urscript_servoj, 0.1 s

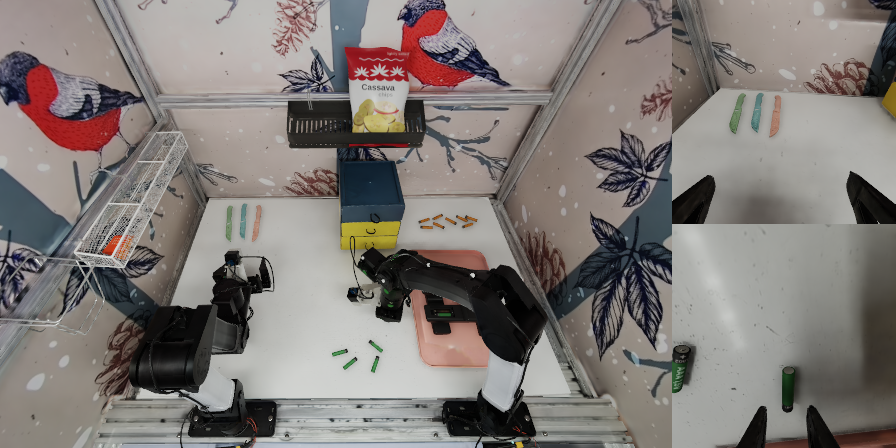R joints 42 107 73 -57 2 -34, 248 -88 40, -1 -3 -100, 97 -25 -1, 30. L joints 2 89 13 67 -2 -2, 371 318 120, 98 6 -18, 7 -100 2, 95. Camera -116 53 880, 64 1 -77, 0 -100 -1
servoj([0.7388, 1.8747, 1.2697, -0.9866, 0.0325, -0.5968]) # right
rq_move(174) # right
servoj([0.0312, 1.5541, 0.2220, 1.1678, -0.0304, -0.0378]) # left
rq_move(2) # left

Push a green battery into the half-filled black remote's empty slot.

servoj([0.7496, 1.8809, 1.2757, -0.9619, 0.0309, -0.5755]) # right
rq_move(173) # right
